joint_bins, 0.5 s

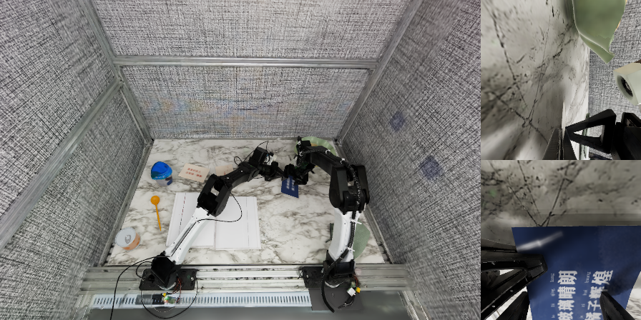R joints 5 122 92 -53 -17 19, 422 -218 31, 8 29 -95, -21 -93 -30, 65. L joints -36 162 133 -5 47 -59, 464 -197 28, 2 -93 -38, -9 -38 92, 2. Camera -141 52 868, 64 -2 -77, -2 -100 2

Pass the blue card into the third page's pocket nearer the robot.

125 123 136 115 127 126 215 128 127 127 128 128 129 0
